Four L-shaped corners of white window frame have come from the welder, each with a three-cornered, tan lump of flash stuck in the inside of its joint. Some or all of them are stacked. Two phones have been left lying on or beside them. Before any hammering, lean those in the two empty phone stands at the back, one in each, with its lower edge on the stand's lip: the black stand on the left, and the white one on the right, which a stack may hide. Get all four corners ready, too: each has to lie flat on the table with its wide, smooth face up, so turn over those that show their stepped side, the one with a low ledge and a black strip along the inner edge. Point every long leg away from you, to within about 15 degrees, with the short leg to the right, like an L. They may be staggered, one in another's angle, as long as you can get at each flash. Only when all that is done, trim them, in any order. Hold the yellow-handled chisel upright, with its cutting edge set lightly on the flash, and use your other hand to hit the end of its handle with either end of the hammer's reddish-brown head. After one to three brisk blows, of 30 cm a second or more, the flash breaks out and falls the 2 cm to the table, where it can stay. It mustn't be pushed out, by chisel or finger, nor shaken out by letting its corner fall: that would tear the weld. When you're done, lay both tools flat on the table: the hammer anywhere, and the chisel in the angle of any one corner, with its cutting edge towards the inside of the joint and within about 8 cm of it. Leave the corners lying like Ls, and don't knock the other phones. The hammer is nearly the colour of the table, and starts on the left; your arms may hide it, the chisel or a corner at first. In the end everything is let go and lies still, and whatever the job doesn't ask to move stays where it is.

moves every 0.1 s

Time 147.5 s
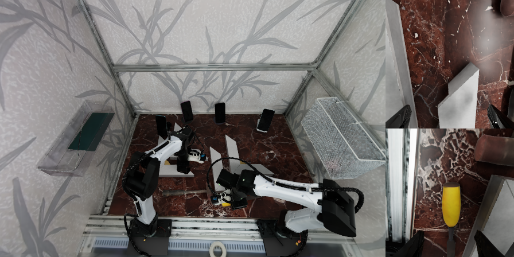C552 R547712302491600503474495596058 L490707347514599495494496400091

L507494442507494474500
L508493442507494474500
L509492451507494475460
L511492460506495477460
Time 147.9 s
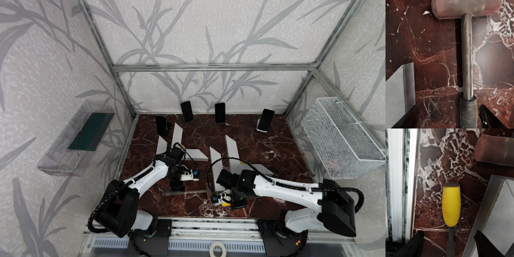C552 R547712302491600503474495596058 L486708324534594498499498400061

L513492474506496481476
L512492483505497484495
L512491495505498488500
L511491502504499492500
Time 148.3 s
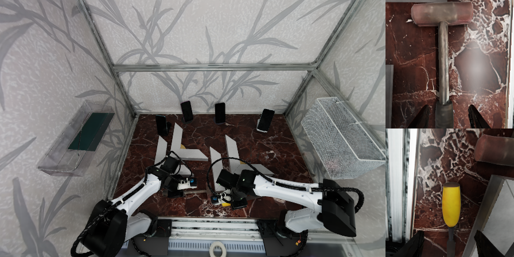C552 R547712302491600503474495596058 L486708316544590500502499400047

L510491506504499494500
L509492506504499495500
L508492506504500495500
L508492506504500495500
